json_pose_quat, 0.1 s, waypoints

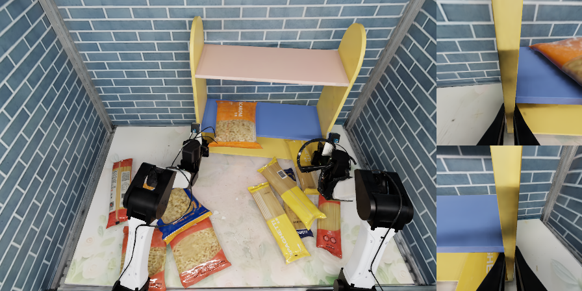R 528 -363 110, 98 -12 -16, -12 -99 0, 12. L 590 134 101, 98 -11 -18, -11 -99 0, 12. Camera -114 59 882, 64 0 -77, -1 -100 -1
{"right": {"position": [0.528, -0.363, 0.110], "rotation": [0.039, 0.761, -0.047, 0.646], "gripper": 0.012}, "left": {"position": [0.590, 0.134, 0.101], "rotation": [0.034, 0.767, -0.042, 0.639], "gripper": 0.012}}

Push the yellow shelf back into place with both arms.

{"right": {"position": [0.520, -0.360, 0.102], "rotation": [0.041, 0.771, -0.046, 0.634], "gripper": 0.000}, "left": {"position": [0.584, 0.134, 0.101], "rotation": [0.039, 0.767, -0.048, 0.638], "gripper": 0.000}}
